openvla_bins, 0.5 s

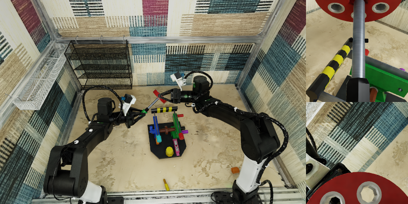R 43 -28 813, -99 -3 16, 16 0 99, 80. L -55 56 822, 90 -15 41, 42 52 -74, 22. Camera 872, -1 -65 -76

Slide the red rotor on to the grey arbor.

119 135 129 127 127 126 178 128 128 128 128 128 128 24
